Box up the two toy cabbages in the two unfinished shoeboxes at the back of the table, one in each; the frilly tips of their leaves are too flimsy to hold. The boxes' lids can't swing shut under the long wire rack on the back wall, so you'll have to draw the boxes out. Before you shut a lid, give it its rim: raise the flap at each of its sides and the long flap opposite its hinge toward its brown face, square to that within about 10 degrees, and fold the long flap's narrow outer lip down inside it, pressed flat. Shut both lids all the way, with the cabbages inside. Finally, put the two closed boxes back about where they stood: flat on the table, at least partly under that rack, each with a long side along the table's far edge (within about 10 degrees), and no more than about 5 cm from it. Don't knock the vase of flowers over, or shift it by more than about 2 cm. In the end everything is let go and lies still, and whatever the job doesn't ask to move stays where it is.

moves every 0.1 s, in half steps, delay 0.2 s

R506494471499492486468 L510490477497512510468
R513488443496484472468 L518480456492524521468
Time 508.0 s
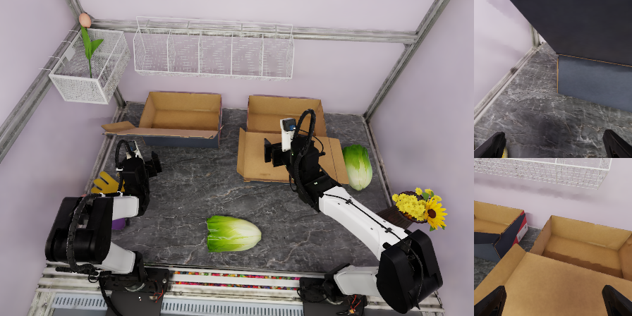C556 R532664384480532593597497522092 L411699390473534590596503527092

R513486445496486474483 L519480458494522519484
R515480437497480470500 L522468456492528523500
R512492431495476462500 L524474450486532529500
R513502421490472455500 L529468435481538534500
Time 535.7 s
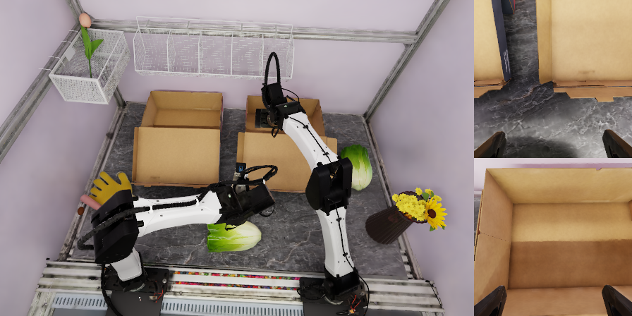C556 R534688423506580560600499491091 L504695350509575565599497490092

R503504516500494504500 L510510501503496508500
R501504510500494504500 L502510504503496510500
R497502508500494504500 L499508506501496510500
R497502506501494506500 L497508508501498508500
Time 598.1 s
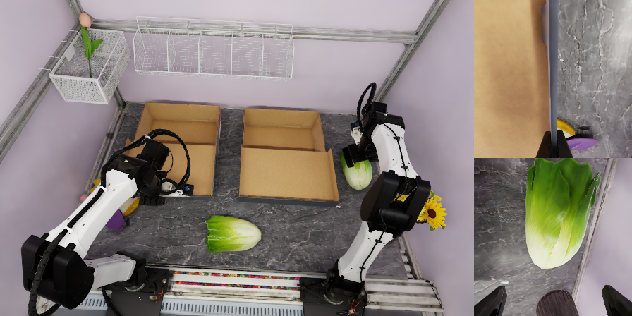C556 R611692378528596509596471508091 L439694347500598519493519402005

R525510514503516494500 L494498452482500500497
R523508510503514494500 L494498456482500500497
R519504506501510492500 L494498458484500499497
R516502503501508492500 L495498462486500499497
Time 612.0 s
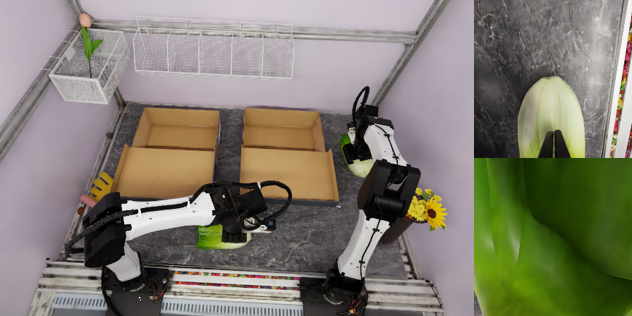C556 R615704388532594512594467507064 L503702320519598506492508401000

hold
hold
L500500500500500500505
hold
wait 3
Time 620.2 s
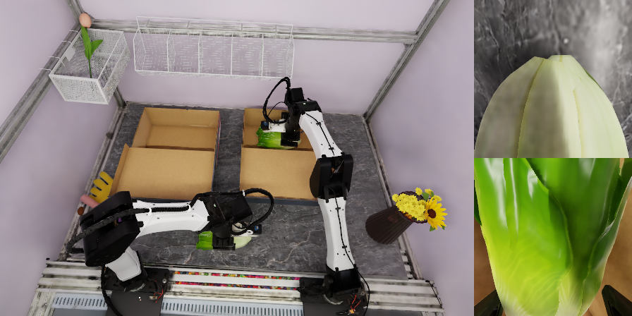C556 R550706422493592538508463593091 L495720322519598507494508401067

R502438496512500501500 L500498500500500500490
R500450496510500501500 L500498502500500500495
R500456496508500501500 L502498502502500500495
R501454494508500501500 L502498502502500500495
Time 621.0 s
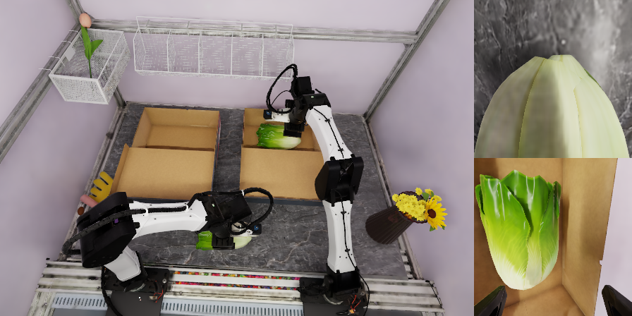C556 R550692423491588547509454588091 L495719322520598506494508401066

R501466494506500501500 L502498504
R500472496 L502498504
R500478498 L502498504
R500478498
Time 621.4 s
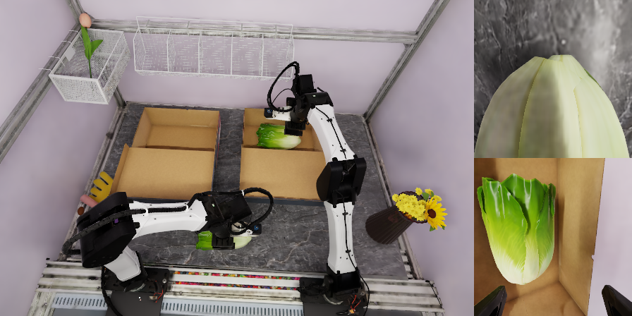C556 R550689422491587548509453588091 L495719322520598507494508401066

R500478498
R500478498
R500478498
R500478498
R500482498
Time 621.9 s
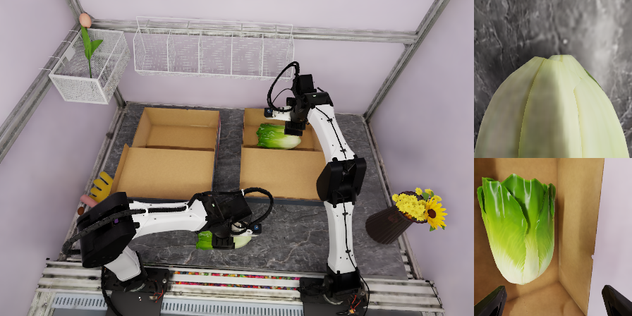C556 R550689422491587548509452588091 L495719322520598507494509401066

R500488500
hold
R498506500
R500506500
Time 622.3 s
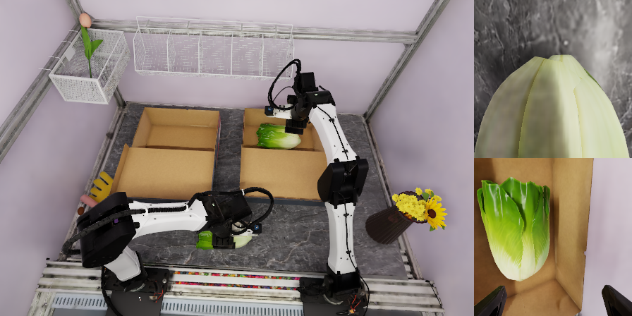C556 R550686422491586550509451586091 L495719322520598507494509401066

R500506500
R500506500
R500506500
R500506500
R500504500
R500506500
R500504500
R500506500 L500482498
R500504500 L498462496
R500504500 L491440493
R500504500 L485426489
R500504500 L472418482502500502500
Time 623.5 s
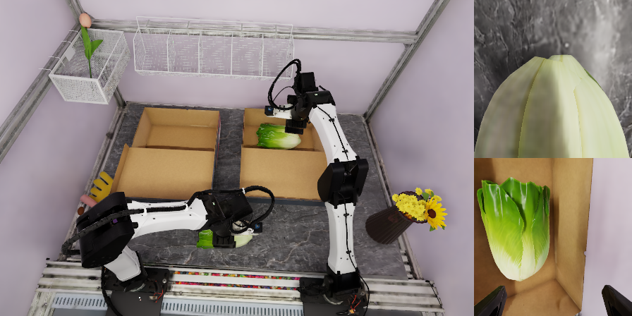C556 R550686422491586550509451586091 L496715323521597508494509401066

R500504500 L464418477
R500504500 L464448479501500506500
R500504500 L471476484499498508500
R500504500 L477502488497498508500
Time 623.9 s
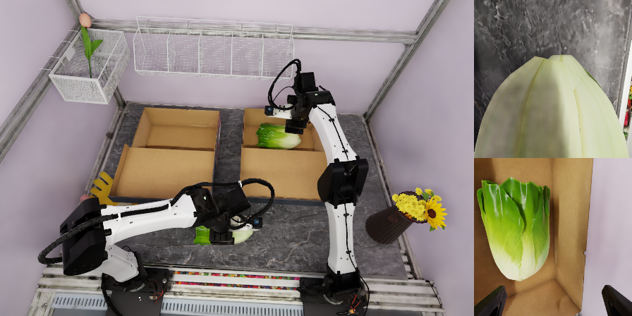C556 R550686422491586550509451586091 L494701321524596510493512401066

R500504500 L485506491497498506500
R500504500 L491506493
L494504495
R500504500 L496504494
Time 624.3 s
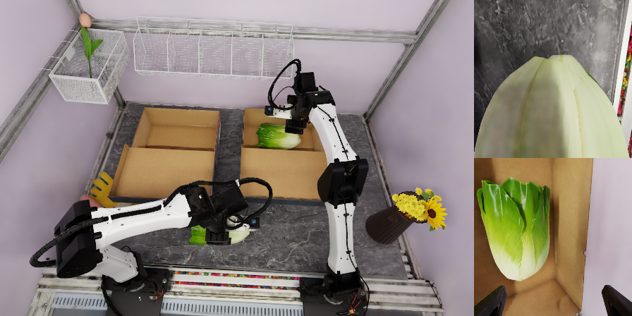C556 R550686422491586550509451586091 L492700321522597510494511401066

L496504496
L498504496
L498504498
L498504498
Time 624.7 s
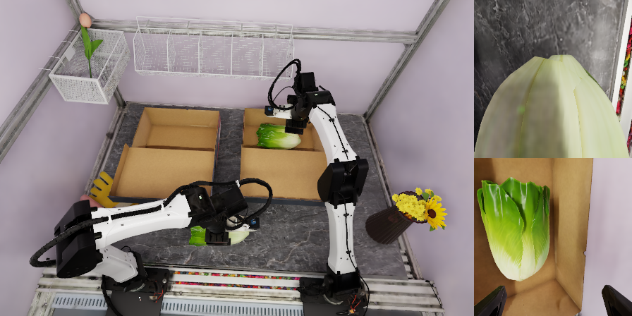C556 R550686422491586550509451586091 L492700320521597509494511401066

L498504498
L498504498
hold
hold
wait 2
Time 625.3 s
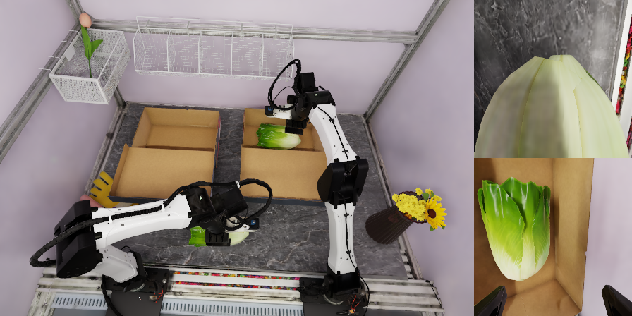C556 R550686422491586550509451587091 L492701320521597509494510401066

hold
R494494474 L492470503502500500500
R487486447502500498500 L482442504504500500500
R479468423 L476414506506500499500
R480432448516500499500 L483420507506500498500
R480410458524502500500 L475424518506500499500
R488422453522504500500 L464432525506502503500
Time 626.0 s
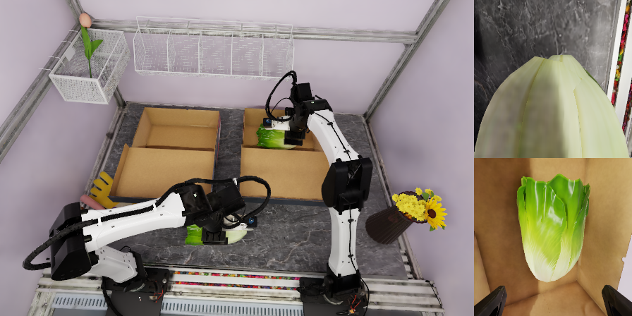C556 R548691410491590543506458590091 L490691320523597511495513401066

R490444433514506499500 L459422534508502503500
R492454449512504499500 L468432529508502501500
R490452449512504499500 L465442539508504501500
R493450442512506499500 L460452552506504503500
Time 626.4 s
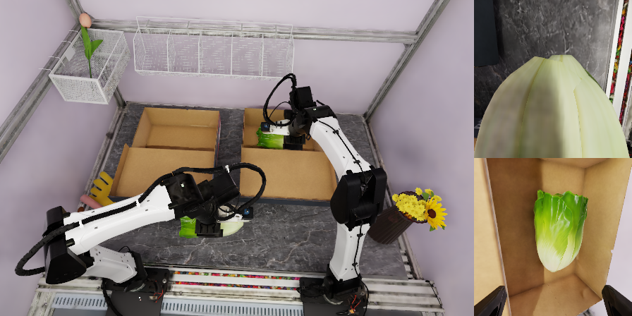C556 R545684400491588547504453588091 L486681323523596514495516401066

R492452426510506499500 L456450570508504501500
R493452444512506499500 L470458553506506499500
R495452444512506501500 L476470554506508499500
R497458440512506499500 L477482560504510500500
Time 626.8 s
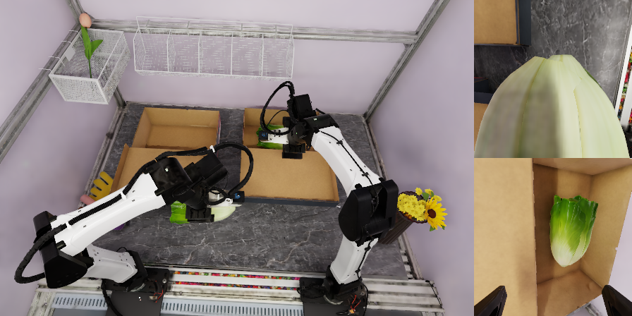C556 R543680390492587549503451587091 L479675333522596519498520402066

R496464424508506497500 L474484578506508499500
R497464442510506499500 L483488564504508500500
R499464440510506499500 L489494565504510498500
R504472431508506497500 L492498573506512496500
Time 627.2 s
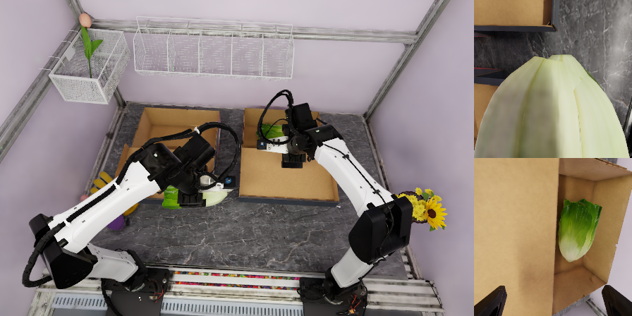C556 R540677379491585551502448586091 L474673343520596521498522403066

R503474419506506498500 L486498592508508495500
R501472436506506499500 L494496575508508495500
R505474435506508499500 L498496576507510493500
R508484429506508498500 L497498581509510493500
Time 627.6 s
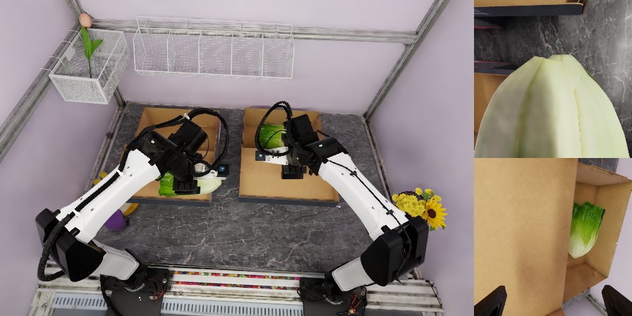C556 R539674368491584553501447585091 L469674353519596522497523403066

R507492413504506496500 L490502595509508493500
R508488431506506496500 L495502579509508493500
R511494435506508496500 L495502579507510493500
R515508435506510496500 L495500585509510491500
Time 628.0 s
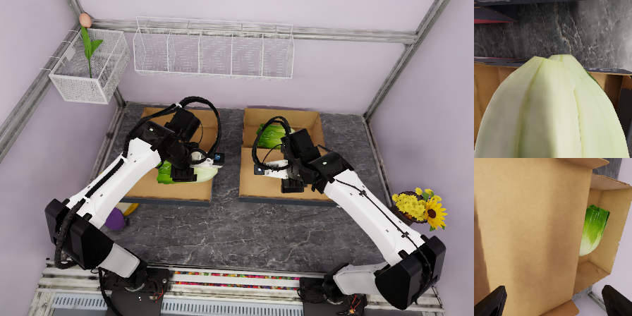C556 R537673356491583554499445584091 L466676364519595524496525403066

R513520421505508494500 L488502599509508491500
R515510441506508496500 L493502581509506493500
R517520458508510497500 L493502579507508493500
R520540470510510497500 L493502583509508493500
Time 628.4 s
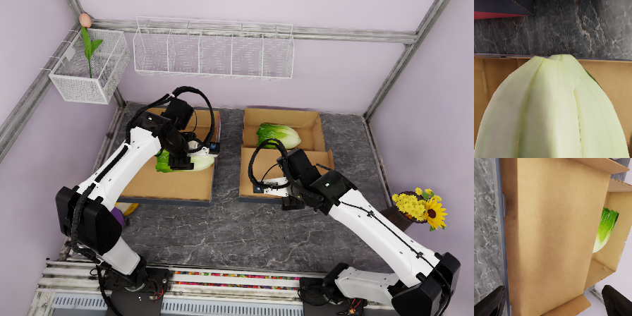C556 R537677344492583555496445583091 L463678375520594526496527404066

R519560468510508495500 L484502598509506493500
R510538479512506499500 L487506579507506493500
R506528503516508503500 L487504579507506493500
R504532520520508504500 L487502581507508493500
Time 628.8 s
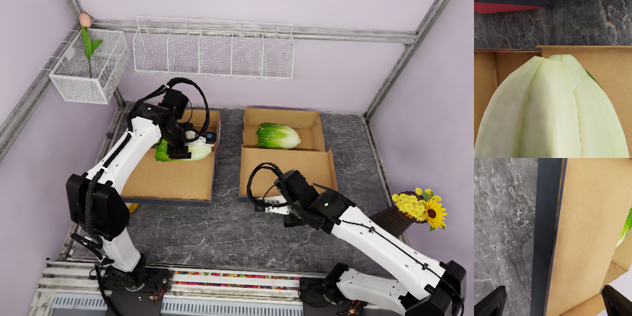C556 R540688337497584554493446584091 L460680386521594528496530405066

R504550524522506504500 L482502596507506493500
R502534522520504504500 L484506578506506496500
R496504526529500508500 L482508574506506496500
R493478531539498509500 L482508574504506496500
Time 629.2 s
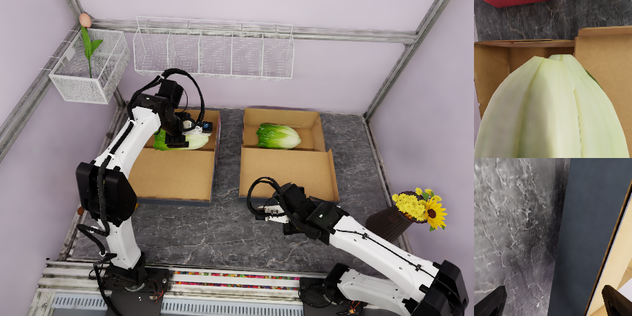C556 R542699337499582557494443582091 L457681399522593531496533406066

R494476527543496508500 L476504590505506494500
R496478522535498505500 L478508570503504494500
R496476524539498505500 L477526562498506496500
R496470526543498506500 L479536558494506497500
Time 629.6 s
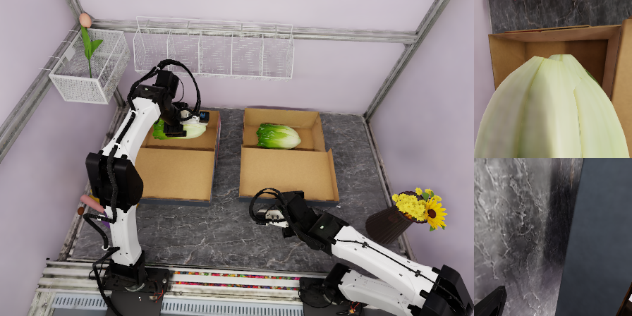C556 R541700338494574567493433574091 L454681411523591535496537407066

R498472524543498506500 L481538564494506497500
R497464534549496508500 L483564542486504497500
R494460547555496511500 L487584517480504500500
R496460543547496510500 L496570502482506498500
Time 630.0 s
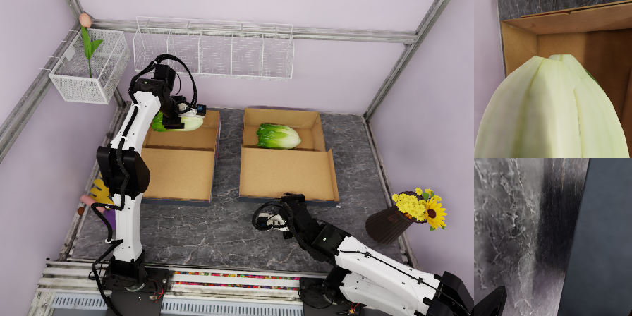C556 R541701340491563577491422562091 L451686421522592533495535407066

R497434556547498512500 L498574502482504498500
R496408571549498514500 L501580506482504498500
R495418559541498513500 L499564508486504497500
R491412535529498510500 L498570504484502497500
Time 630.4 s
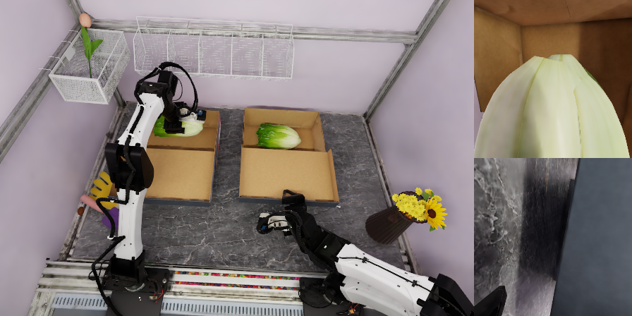C556 R542698347487546588492411545091 L451698421521595523494525403066

R489400517519498506500 L498570500484502497500
R493400511515502507500 L498558502486502497500
R497386514513504507500 L498566502486502497500
R503394512508506503500 L498570500484502497500
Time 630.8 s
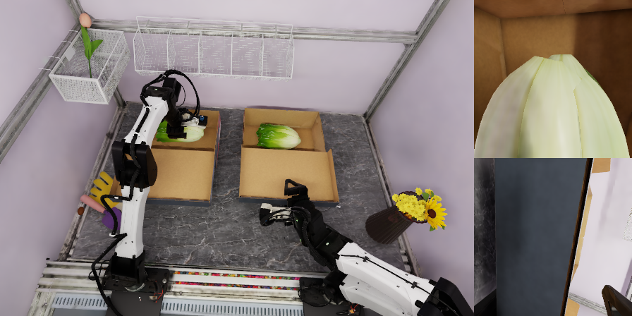C556 R541689350485539591493408538091 L451707421520596517493519402066

R507408509504506502500 L498564498484502497500
R509402515504508502500 L498548498488502497500
R514402521502510500500 L498528496492502497500
R514408523500512500500 L498514496496502496500
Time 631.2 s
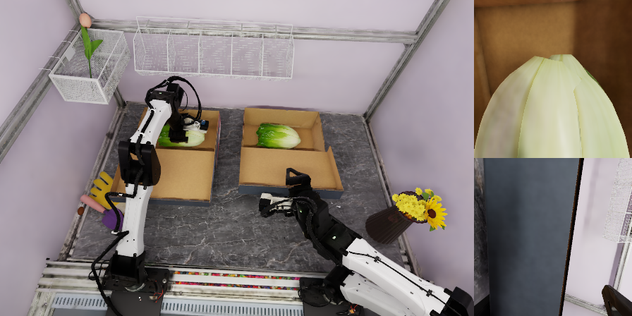C556 R540677352484538591494407537091 L451715421519597512493514401066

R515408531498512500500 L498510498496502496500
R515412533496512500500 L498510496496502496500
R514424529498512500500 L498510496496502496500
R513424535498510502500 L498512496496502496500
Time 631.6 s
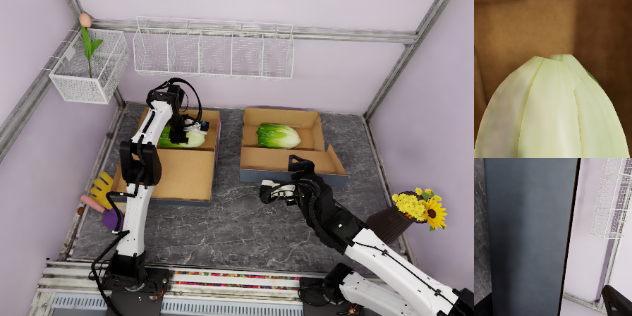C556 R540664357488539591495408539091 L451715421519597512493514401066

R512424541496510502500 L498512498
R511436535498510502500 L498510498
R509434537498510504500 L498504500
R511436539498510502500
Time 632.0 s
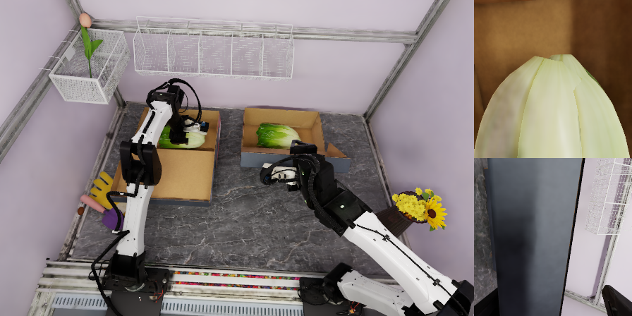C556 R541654364493542590496409542091 L451717421520597510492512401066

R512428551498512504500
R513426555501514506500
R513438553501514506500
R511446553500514504500
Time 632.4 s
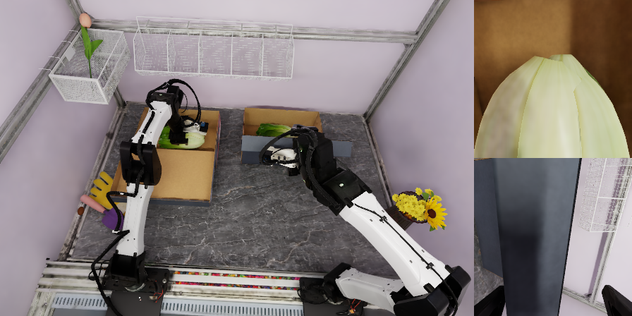C556 R542647371497545589496411545091 L450717421520597510492512401066

R511454555500514504500
R513456557500514504500
R511466539502510506500
R511470535502508506500
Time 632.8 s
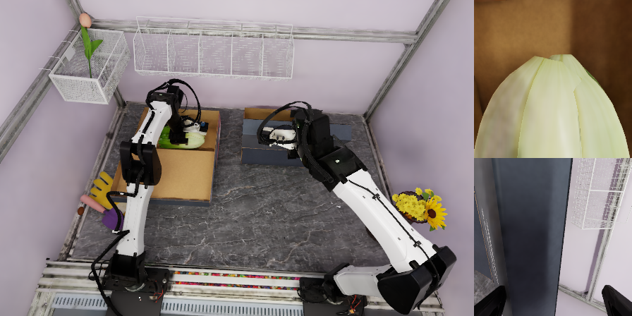C556 R542642382503547588499412547091 L451717421520597510492512401066

R511474533502508506500
R509470539502508506500
R508472529504506506500
R508476521504504506500
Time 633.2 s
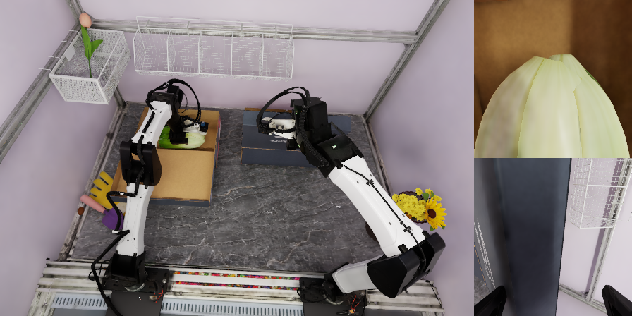C556 R543642387504549587500413549091 L451717421520597510492512401066

R508476519504504506500
R506474524504504506500
R506474526506504503500
R506476524504504504500
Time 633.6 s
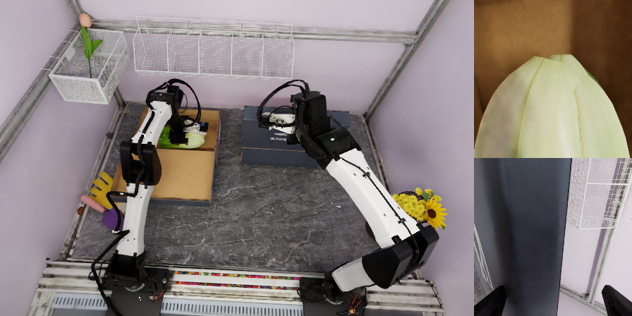C556 R543642390504550587501413550091 L451717421521597510492512401066

R506476522504504504500
R506472520506504503500
R505474514506504503500
R505476508506502503500
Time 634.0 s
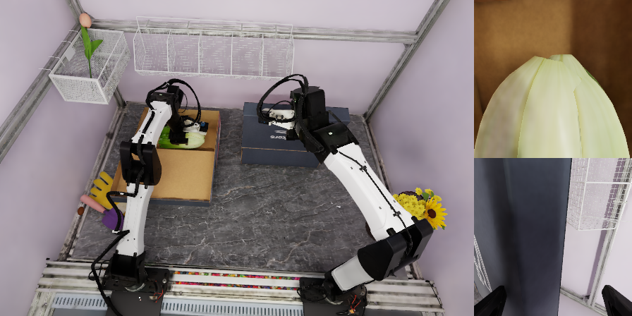C556 R543642393505550586501414550091 L451717421521597510492512401066

R507474507506502503500
R506474505506504503500
R506474505506504503500
R504478506506504501500
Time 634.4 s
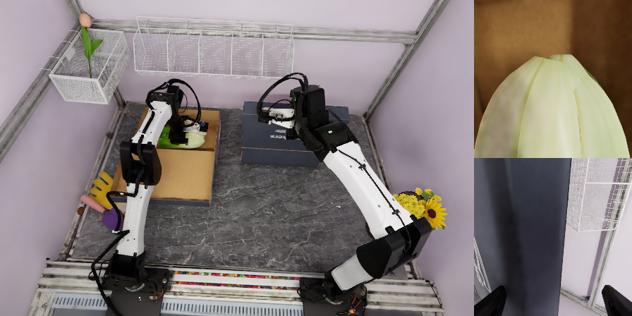C556 R543641393504550586501414550091 L451717421521597510492512401066

R504486504
R504494504
R504498502
hold
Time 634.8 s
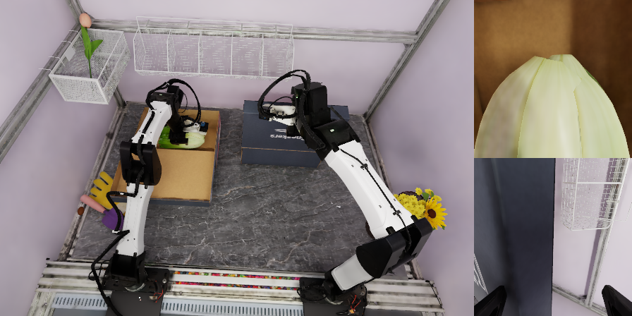C556 R543639394504549587502413548091 L451717421521597510492512401066

hold
hold
hold
hold
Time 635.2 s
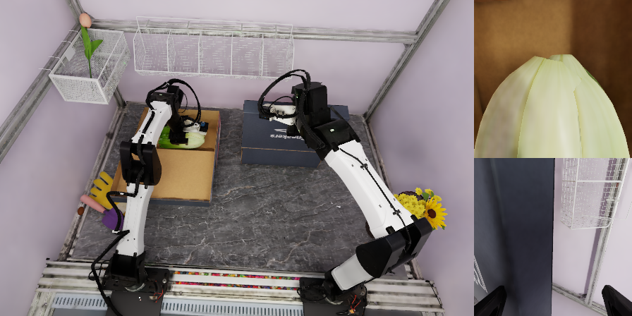C556 R544639394505548587502412548091 L451717421521597510492512401066

hold
R502506526 L500500500500500500527
R507516554498504500500 L500500500500500500527
R507524578 L500500500500500500516
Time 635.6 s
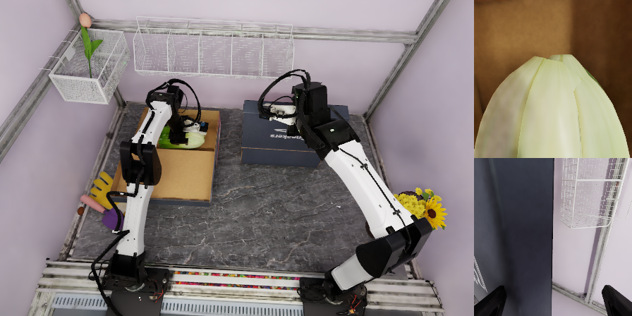C556 R544639394505548587503412548091 L451717421521597510492512401076

R503534586
R499524556
R494522553498494500500 L500478500504500500500
R493518559500494502500 L500454500510500497500
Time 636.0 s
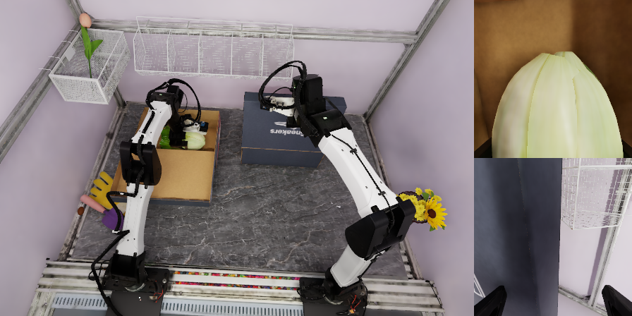C556 R547645407510550586505414550091 L451716421521597510492512401091

R491514555500494502500 L500448500512500497500
R493538557498494500500 L500424500516500497500
R493552557496492498500 L501400506522500496500
R492544551498492500500 L501400506522500496500
